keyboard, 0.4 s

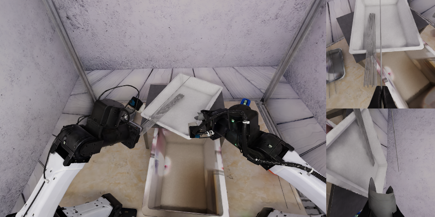R 134 508 430, -46 33 82, -3 -93 36, 22. L -104 508 372, 44 66 61, 81 0 -59, 2. Camera 883, -3 74 68, 100 4 0

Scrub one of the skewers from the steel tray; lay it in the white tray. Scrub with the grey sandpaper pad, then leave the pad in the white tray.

R> a47 f4 w2 i3 q6 l1 x4 L> r1 x2
